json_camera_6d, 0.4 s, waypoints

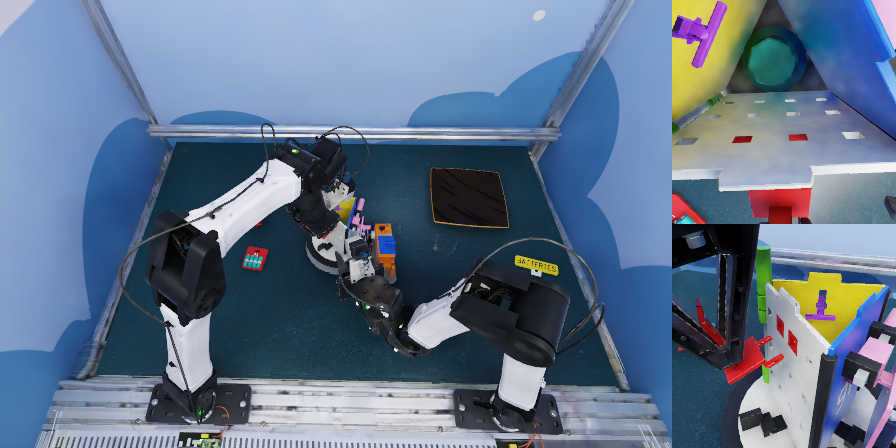R 21 67 838, -38 -65 66, 92 -31 22, 30. L -37 15 841, 12 46 88, 70 59 -40, 9. Camera 847, 0 -57 -82
{"right": {"position": [0.021, 0.067, 0.838], "rotation": [-0.058, -0.691, -0.720, 0.925, -0.309, 0.222], "gripper": 0.030}, "left": {"position": [-0.037, 0.015, 0.841], "rotation": [0.708, -0.660, 0.252, 0.697, 0.593, -0.404], "gripper": 0.009}}

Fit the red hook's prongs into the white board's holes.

{"right": {"position": [0.021, 0.067, 0.838], "rotation": [-0.057, -0.691, -0.721, 0.925, -0.309, 0.223], "gripper": 0.030}, "left": {"position": [-0.036, 0.012, 0.841], "rotation": [0.698, -0.668, 0.258, 0.709, 0.593, -0.382], "gripper": 0.000}}
